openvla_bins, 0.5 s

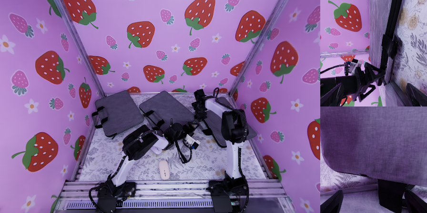R 286 48 1027, 7 32 94, 28 90 -33, 93. L 228 152 888, 87 -19 45, -19 71 68, 92. Camera 879, -1 -64 -77

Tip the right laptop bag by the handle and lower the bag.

128 132 135 128 128 128 255 128 128 128 128 128 128 254
